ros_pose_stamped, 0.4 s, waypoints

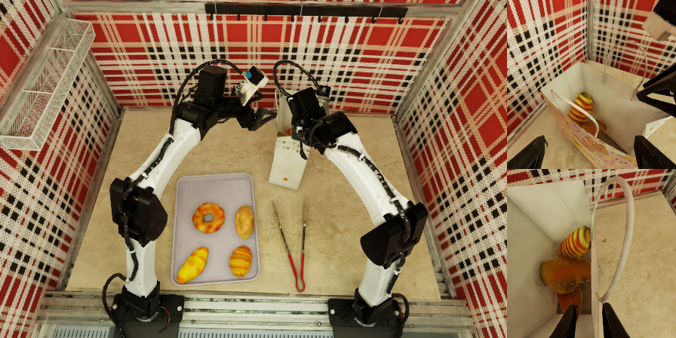R 440 -151 286, 67 -19 -72, -27 -96 0, 21. L 482 -14 333, 41 -84 -36, -89 -45 1, 77. Camera -125 15 970, 53 0 -85, 2 -100 1
right_pose: {position: {x: 0.4404, y: -0.1513, z: 0.2863}, orientation: {x: 0.917, y: -0.129, z: 0.374, w: 0.051}}
right_gripper: {position: 0.0214}
left_pose: {position: {x: 0.4822, y: -0.0140, z: 0.3329}, orientation: {x: 0.703, y: -0.430, z: 0.479, w: 0.302}}
left_gripper: {position: 0.0772}

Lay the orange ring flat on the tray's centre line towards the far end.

right_pose: {position: {x: 0.4099, y: -0.1462, z: 0.3244}, orientation: {x: 0.918, y: -0.133, z: 0.370, w: 0.055}}
right_gripper: {position: 0.0225}
left_pose: {position: {x: 0.4435, y: 0.0132, z: 0.2920}, orientation: {x: 0.750, y: -0.434, z: 0.431, w: 0.251}}
left_gripper: {position: 0.0778}
